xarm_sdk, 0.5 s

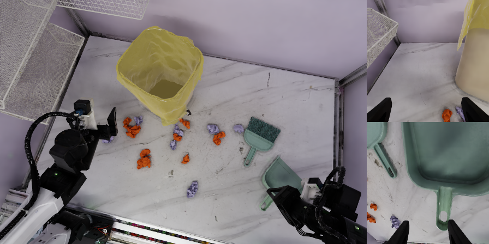R 230 -301 90, 17 32 -93, -59 -72 -36, 49. L 371 306 174, 91 16 -38, 13 -99 -10, 84. Camera 234 1 770, 25 6 -97, 22 -98 0
right.set_servo_cartesian([229.8, -300.9, 89.9, -159.0, 3.6, -38.0])
right.set_gripper_position(450)
left.set_servo_cartesian([371.1, 305.9, 173.6, -164.7, -66.7, -6.4])
left.set_gripper_position(768)

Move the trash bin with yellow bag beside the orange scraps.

right.set_servo_cartesian([248.6, -287.6, 106.6, -163.5, -0.1, -35.2])
right.set_gripper_position(459)
left.set_servo_cartesian([358.8, 247.0, 192.9, -165.9, -54.4, -12.3])
left.set_gripper_position(740)
